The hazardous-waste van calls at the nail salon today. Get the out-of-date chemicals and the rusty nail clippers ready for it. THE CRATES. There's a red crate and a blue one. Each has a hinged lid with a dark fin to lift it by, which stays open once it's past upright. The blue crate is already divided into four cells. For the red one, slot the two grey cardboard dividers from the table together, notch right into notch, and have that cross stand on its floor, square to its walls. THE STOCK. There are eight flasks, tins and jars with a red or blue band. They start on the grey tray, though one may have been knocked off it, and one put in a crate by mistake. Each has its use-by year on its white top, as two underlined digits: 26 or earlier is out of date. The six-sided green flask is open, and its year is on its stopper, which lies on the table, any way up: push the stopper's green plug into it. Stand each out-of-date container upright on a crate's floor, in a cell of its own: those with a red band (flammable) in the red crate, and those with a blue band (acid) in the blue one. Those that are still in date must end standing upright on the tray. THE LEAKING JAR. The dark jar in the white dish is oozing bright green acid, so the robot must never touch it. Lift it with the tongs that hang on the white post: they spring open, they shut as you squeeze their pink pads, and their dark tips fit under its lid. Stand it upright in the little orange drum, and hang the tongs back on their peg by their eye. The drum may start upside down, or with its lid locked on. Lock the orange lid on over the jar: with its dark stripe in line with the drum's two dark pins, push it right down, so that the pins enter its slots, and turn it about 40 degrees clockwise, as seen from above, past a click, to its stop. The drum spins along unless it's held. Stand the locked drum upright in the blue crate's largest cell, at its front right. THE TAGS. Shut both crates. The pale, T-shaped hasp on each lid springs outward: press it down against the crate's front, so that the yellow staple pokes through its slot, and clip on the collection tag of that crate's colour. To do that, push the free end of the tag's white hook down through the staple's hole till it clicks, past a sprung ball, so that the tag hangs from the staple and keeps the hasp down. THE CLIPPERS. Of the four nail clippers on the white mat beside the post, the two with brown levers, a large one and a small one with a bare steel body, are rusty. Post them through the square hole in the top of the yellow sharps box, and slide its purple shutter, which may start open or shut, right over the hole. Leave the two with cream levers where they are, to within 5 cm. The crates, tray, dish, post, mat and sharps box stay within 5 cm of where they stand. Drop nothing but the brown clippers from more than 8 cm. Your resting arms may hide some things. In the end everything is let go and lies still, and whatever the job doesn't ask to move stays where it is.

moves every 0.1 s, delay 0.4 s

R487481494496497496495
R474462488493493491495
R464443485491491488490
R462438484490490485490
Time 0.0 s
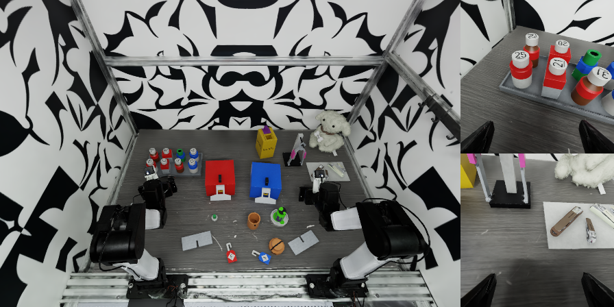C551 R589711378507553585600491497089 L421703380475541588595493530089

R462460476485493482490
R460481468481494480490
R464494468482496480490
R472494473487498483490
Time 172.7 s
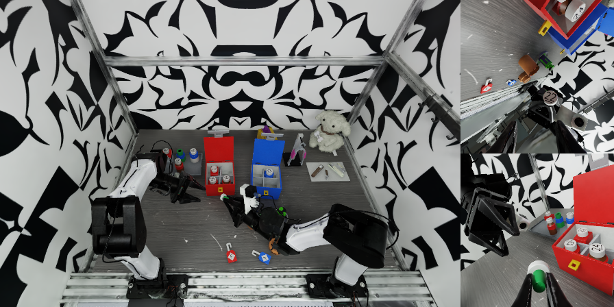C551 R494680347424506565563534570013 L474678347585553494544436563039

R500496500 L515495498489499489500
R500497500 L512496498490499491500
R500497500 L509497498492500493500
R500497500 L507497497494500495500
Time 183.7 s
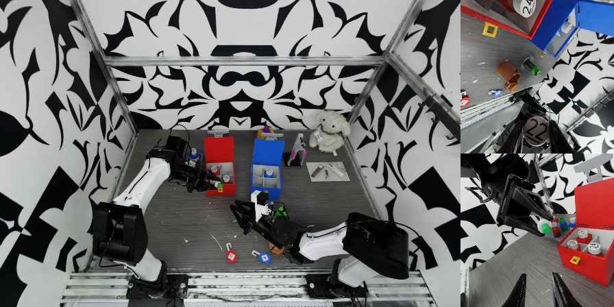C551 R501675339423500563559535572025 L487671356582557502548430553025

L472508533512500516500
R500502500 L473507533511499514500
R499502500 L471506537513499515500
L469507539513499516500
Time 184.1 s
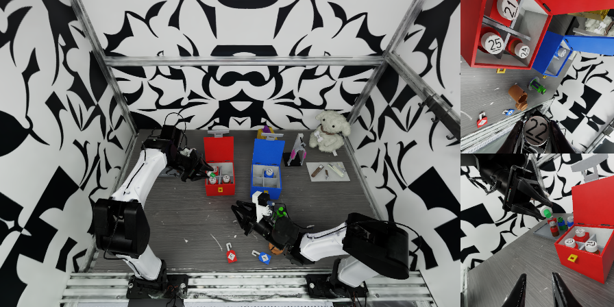C551 R502675339423500564560535572025 L480670366572568513558430542025

L472506538513499514500
L471507541514499516500
L470510543515499517500
L474508540514499515500
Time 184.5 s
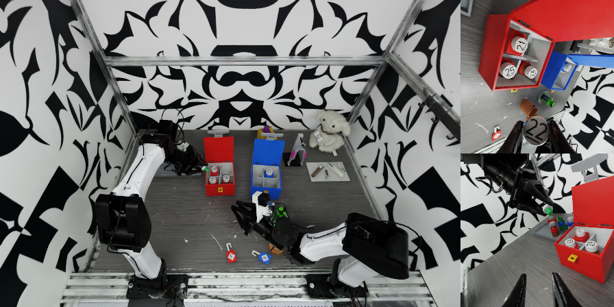C551 R502676339423501564560535572025 L474671374563575521567434535025

L472511544515499517500
L471513546515498518500
L475510542514498516500
L473513544515498517500
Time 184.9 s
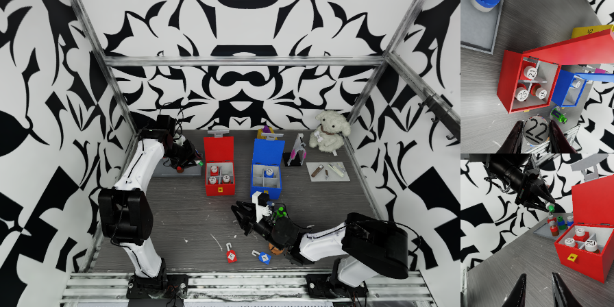C551 R502676339423501564560535572025 L467674383552580529575441529025

L472514546516497519500
L476512541514497516500
L473516541514497518500
L470518540514496521500
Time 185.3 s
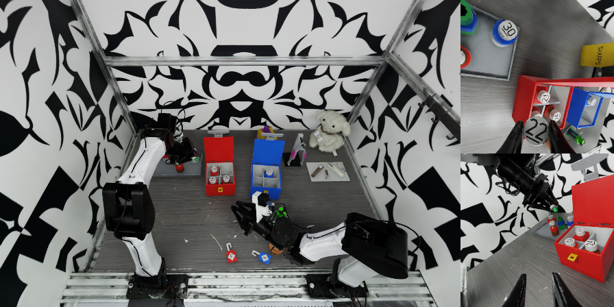C551 R502676339423501564560535572025 L461678392540583538583449524025

L467521537515495524500
L465524533514494525500
L473517525511496520500
L476512523511496519500
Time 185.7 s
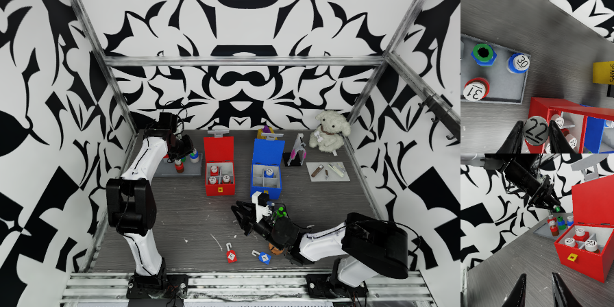C551 R502676339423501564560535572025 L456681401527583549589459520025

L478509521511496518500
L478510517511496518500
L483506515509497514500
L484502515509497512500
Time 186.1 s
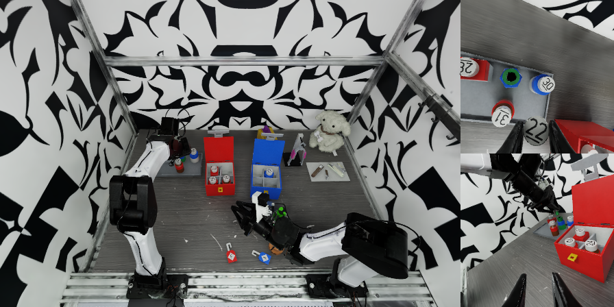C551 R502676339423501564560535572025 L447687407509582557595475521025

L486498515509497511500
L486500513508497511500
L486501512507497511500
L486500512508497511500
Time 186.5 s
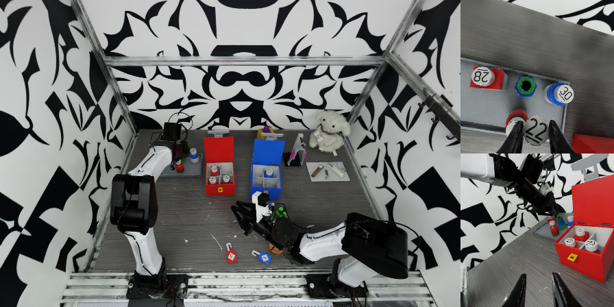C551 R502676339423501564560535572025 L443692408497579561597487522025

L486500512508497511500
L489500510506498509500
L492497510505498507500
L494496510505499505500
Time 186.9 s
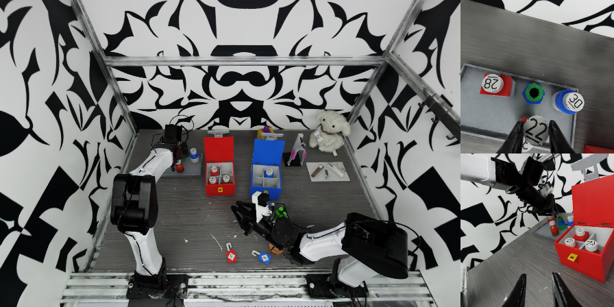C551 R502676339423501564560535572025 L440693410490576564597493524025

L495497509504499504500
L496498508503499503500
L496499507503499503500
L496500506502499503500
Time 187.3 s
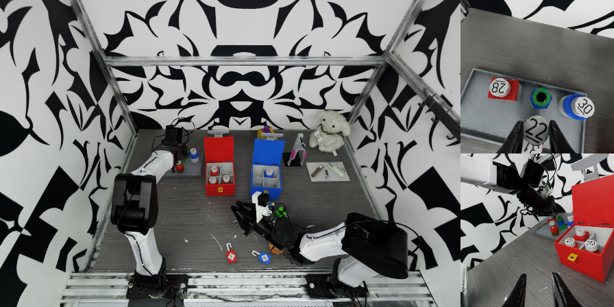C551 R502676339423501564560535572025 L438693410485573566597498525025

L498501505
L499503503
L500502501
hold
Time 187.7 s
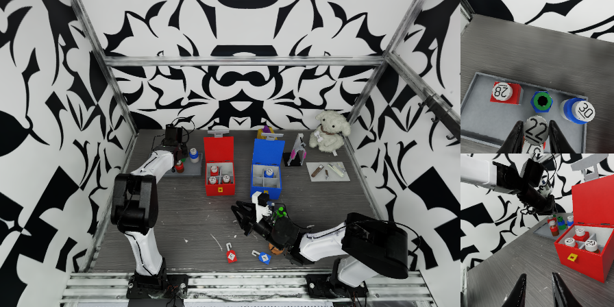C551 R502676339423501564560535572025 L437692412483571568597499525025

L500498501
L500498501
L500498501
L501498501
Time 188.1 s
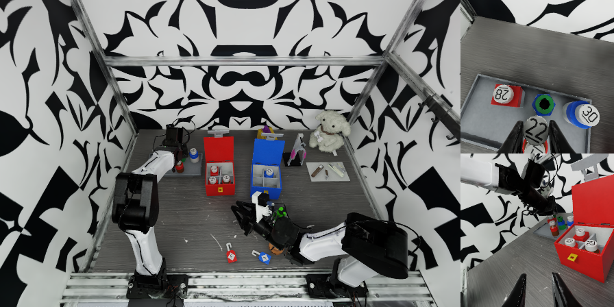C551 R502676339423501564560535572025 L437693412481571568597501526025

L501498501
L501498501
L500498501
L500498501
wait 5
L502502506
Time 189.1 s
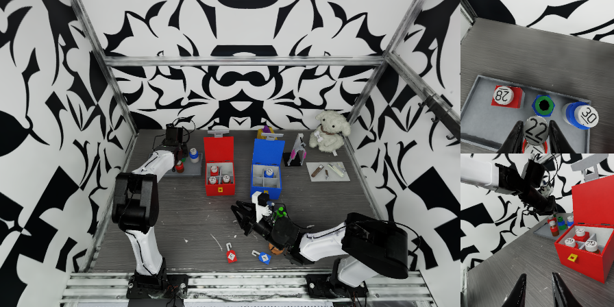C551 R502676339423501564560535572025 L437693413481570569597501526025

L502503511501500499500
L503504512
L503507510
L503505509
L503503510
L504503509
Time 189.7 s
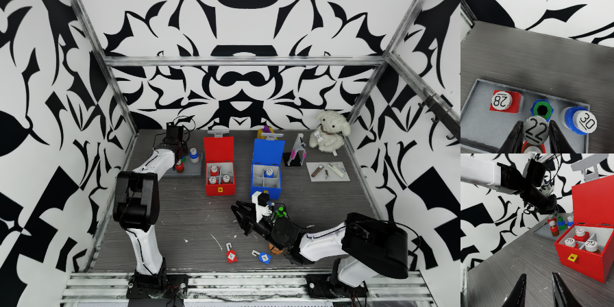C551 R502676339423501564560535572025 L437693415481570569597501526025

L503505506
L503508503
L502507502
L502505501
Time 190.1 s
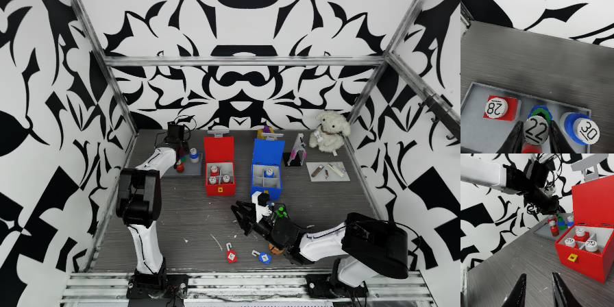C551 R502676339423501564560535572025 L437694418481570569597501525025

L502504501
L502504500
L502504500
L502504500
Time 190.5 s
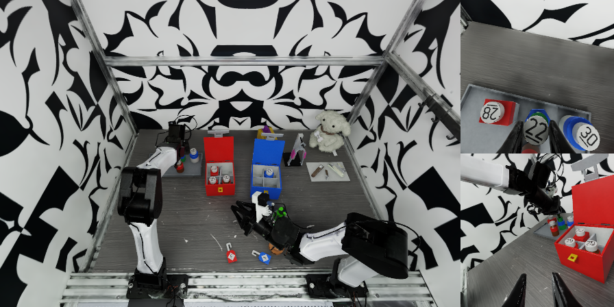C551 R502676339423501564560535572025 L437695419481570569597501525025

L501504499
L500505499
L500504498
L500504498
L500504498
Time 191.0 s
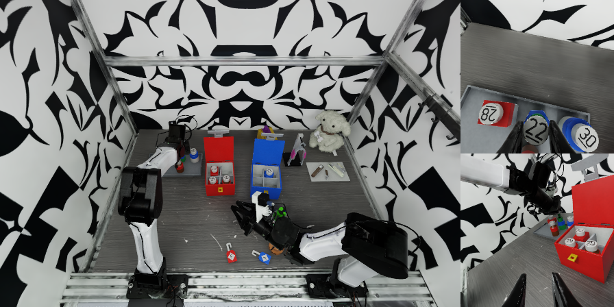C551 R502676339423501564560535572025 L438695419482569570597501525025

L500504498
L500503498
L500502499
hold
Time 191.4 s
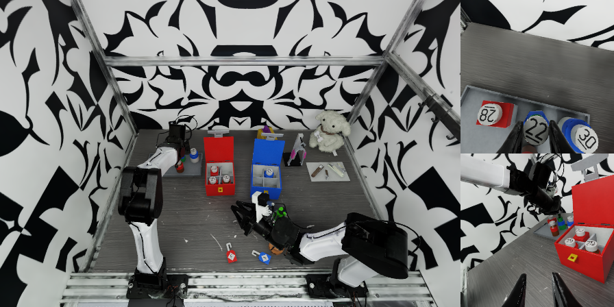C551 R502676339423501564560535572025 L438695420482569570597500525025

hold
hold
L500498501
L500497501
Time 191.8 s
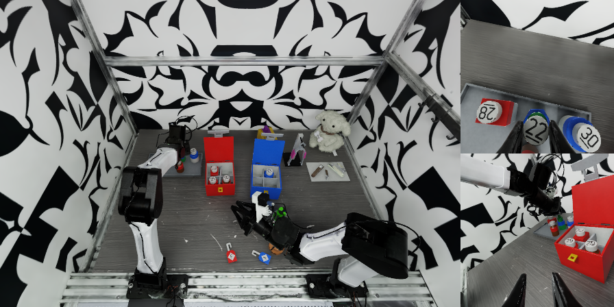C551 R502676339423501564560535572025 L438696419482570569597500526025

L500499501
L500502501
L500505501
L500507501
L500506501
L500505500
L500503499
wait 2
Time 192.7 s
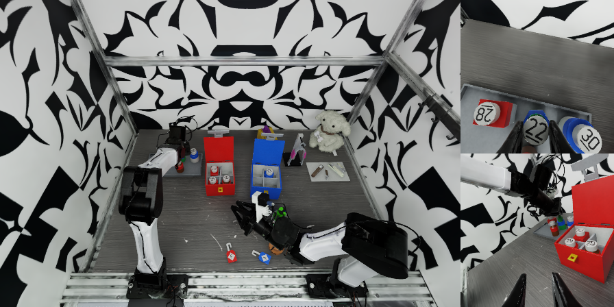C551 R502676339423501564560535572025 L438697419482570569597500525025

hold
hold
hold
L500502500
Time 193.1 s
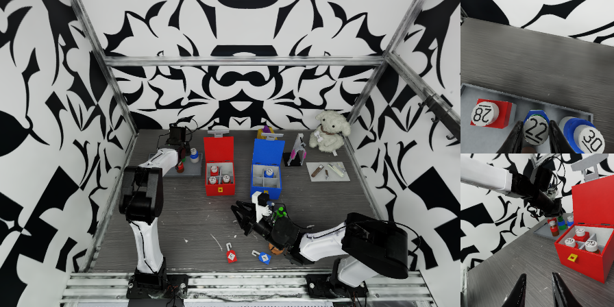C551 R502676339423501564560535572025 L438698419482570569597500525025

L500505500
L500508500
L500510500
L500509501
L500506501
L500504501
L500503500
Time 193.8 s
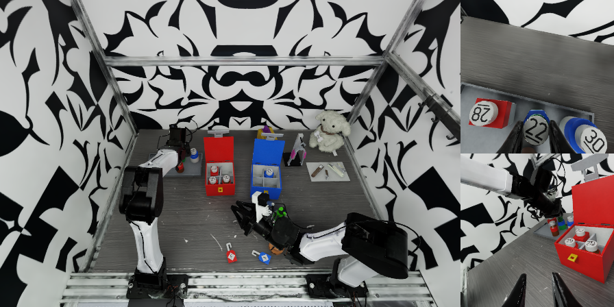C551 R502676339423501564560535572025 L438700419482570569597500525025

L500503500
L500503500
L500503500
L500504499
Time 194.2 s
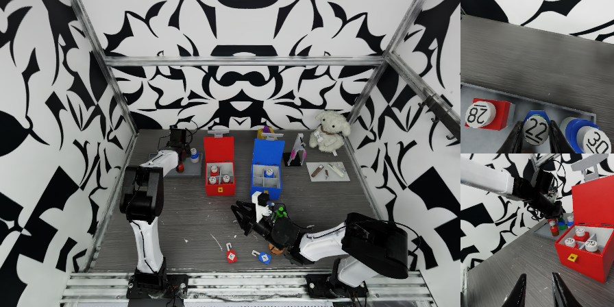C551 R502676339423501564560535572025 L438701420482569570597500525025

L500503499
L500503499
L500503499
L500503499
L500503499
L500503499
L500503499499500501514
L500503499499500501513
L499503498499500501509
L499502497
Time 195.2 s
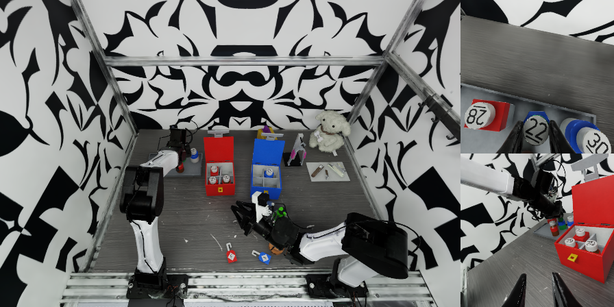C551 R502676339423501564560535572025 L438701420482569570597500525025

L499495499
L499491501
L502478488501501500500
L506465475
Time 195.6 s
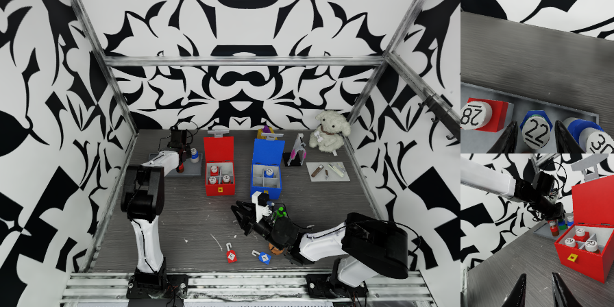C551 R502676339423501564560535572025 L438703419482570569597500525038

L505465476496506499507
L502468487492511499507
L499479499489514498500
L498488502485517498500
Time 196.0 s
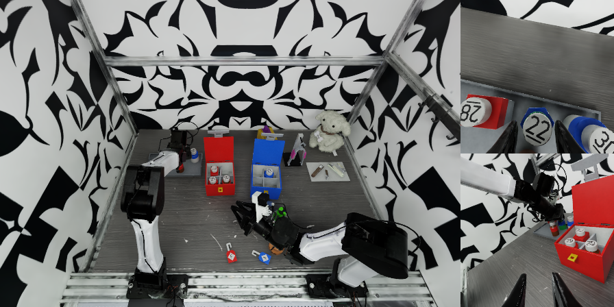C551 R502676339423501564560535572025 L438703417482571568597501525038

L495498501483517498500
L496507497480518498500
L499509493484514498500
L501506491489510498500
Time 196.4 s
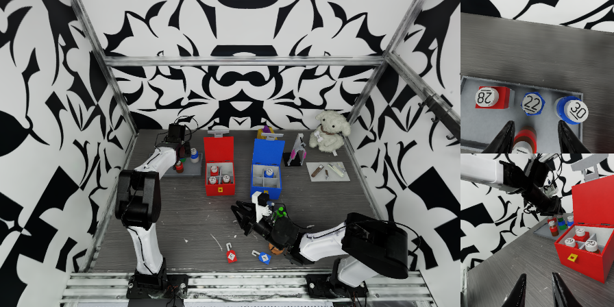C551 R502676339423501564560535572025 L441694414489576565599501516044

L501503491494506499500
L500499496497504499500
L499497501
L499495503
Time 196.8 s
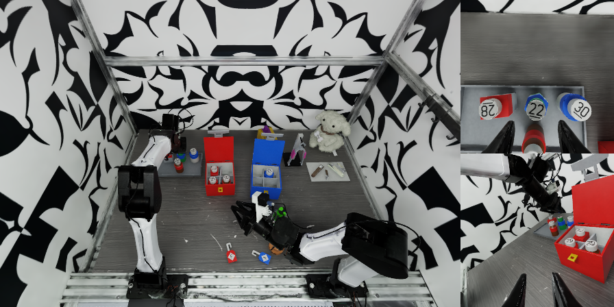C551 R502676339423501564560535572025 L439694415497584554600502503044

L498495504
L498498503
L498500501
hold
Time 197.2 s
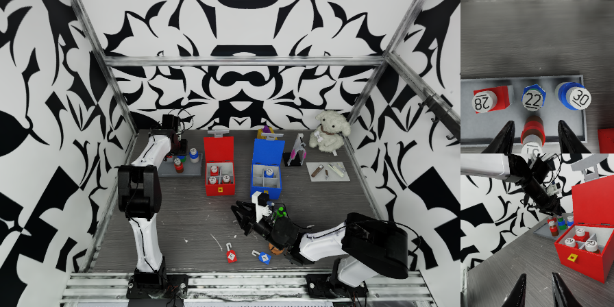C551 R502676339423501564560535572025 L440695413499587550600502499044

hold
hold
hold
L499507505
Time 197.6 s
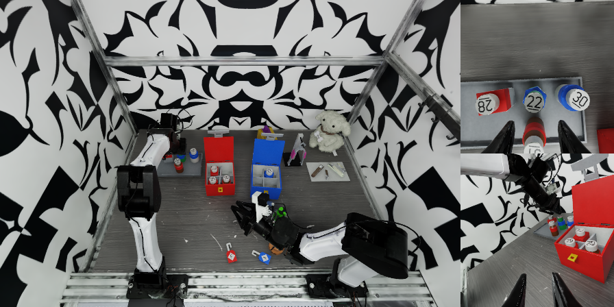C551 R502676339423501564560535572025 L439694414500587550600501498044

L499514509
L498517512
L498515512
L498509512503501500500
L499503512504501500500
L500500511504501500500
L500501510504500500500
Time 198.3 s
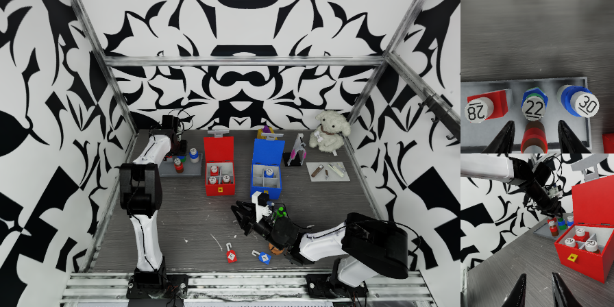C551 R502676339423501564560535572025 L439700415500588548600501498044

L500502510503500500500
L500504510
L500505509
L500503507
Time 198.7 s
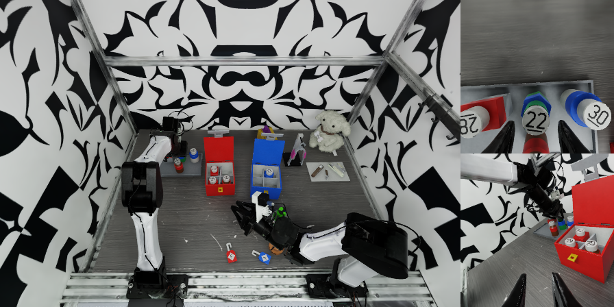C551 R502676339423501564560535572025 L439702416500588548600501498044

L500499506
L500497506503500500500
L500497505
L500497505503500500495
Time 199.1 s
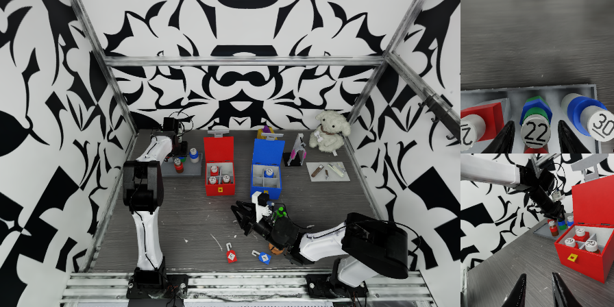C551 R502676339423501564560535572025 L439705418500588548600501498044

L500497505503500500495
L500498504502500500490
L500499502501500500490
L500500500500500500490
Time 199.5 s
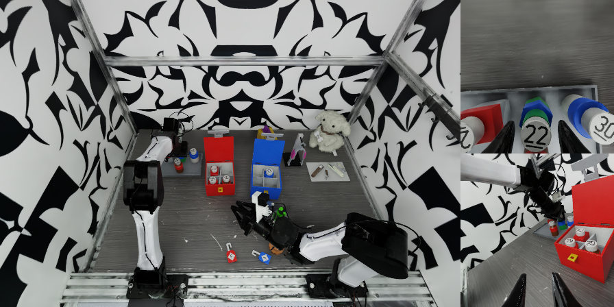C551 R502676339423501564560535572025 L439705418500587549600501498044

L500500500500500500490
L500500500500500500490
L500500500500500500490
L500500500500500500495
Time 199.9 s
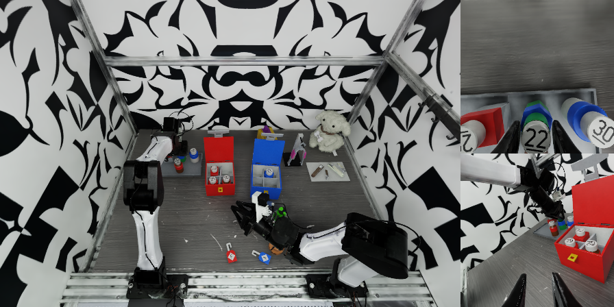C551 R502676339423501564560535572025 L439704419500586550600501498030

L500500500500500500495
L500500500500500500495
L500500500500500500505
hold
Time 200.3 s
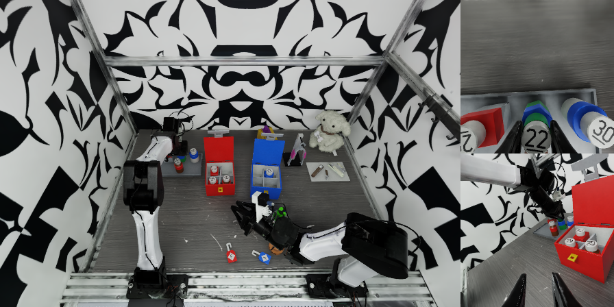C551 R502676339423501564560535572025 L439704419501586550600501498027

hold
L499479500500504500500
L498457501500508500500
L498444502500515500500
L498443501500521500500
L513454485497522501500
L528465469493522501500
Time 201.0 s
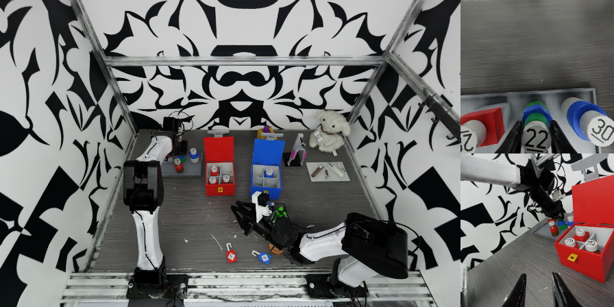C551 R502676339423501564560535572025 L438702420501587550600501496027

L544472456491518500500
L555463451493515499500
L545461462498510499500
L537457464501509499500
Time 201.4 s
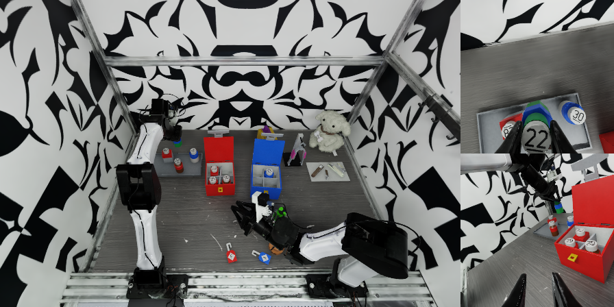C551 R502676339423501564560535572025 L437682424509583555598503481027

L529461465502508499500
L529467462500509499500
L523476468500507500500
L528476466500509499500
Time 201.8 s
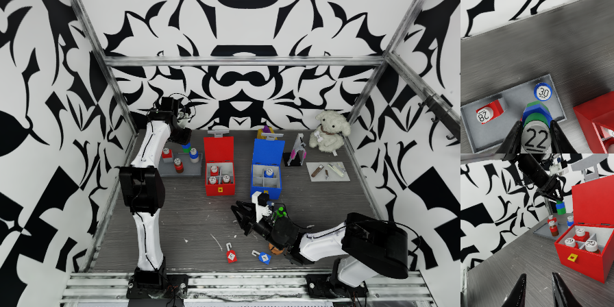C551 R502676339423501564560535572025 L450677414516587546594501467027

L529476463500511499500
L531474459499512499500
L525475466500510499500
L526475464500510499500
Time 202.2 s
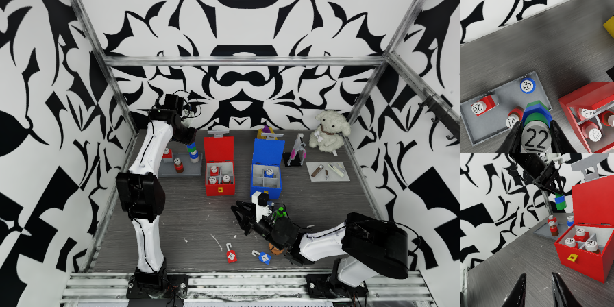C551 R502676339423501564560535572025 L457670407519587546592501461027

L527476462500511499500
L531474457500513500500
L525477463500511499500
L528480465500512499500
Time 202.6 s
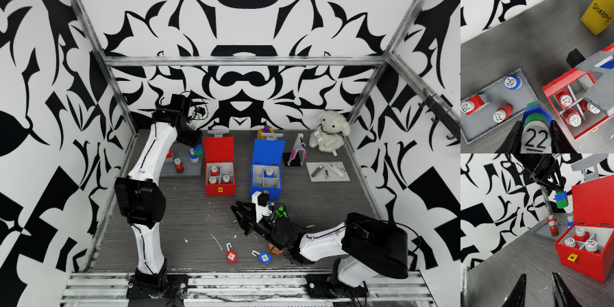C551 R502676339423501564560535572025 L465665399523587544588501452027

L530484466500514499500
L530487468500514499500
L532489472500515499500
L528492478500514499500
